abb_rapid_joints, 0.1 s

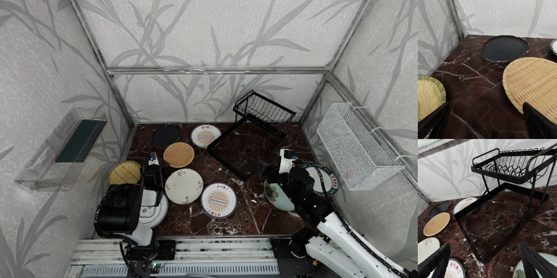R joints 29 42 31 -7 13 20, 283 -195 235, 93 24 -29, 17 -95 -26, 91. L joints -2 90 19 49 -15 -3, 374 337 76, 90 24 -38, 24 -97 -5, 95. Camera -120 65 883, 64 0 -77, -1 -100 0
T_ROB_R: MoveAbsJ [28.6,41.8,30.8,-6.9,13.2,20.1], vmax, fine, tool0;
T_ROB_R: g_MoveTo 90.6;
T_ROB_L: MoveAbsJ [-1.7,90.2,18.8,48.7,-15.4,-3.5], vmax, fine, tool0;
T_ROB_L: g_MoveTo 94.8;

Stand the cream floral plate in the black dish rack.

T_ROB_R: MoveAbsJ [38.5,43.9,28.6,-2.8,21.5,11.0], vmax, fine, tool0;
T_ROB_R: g_MoveTo 87.5;
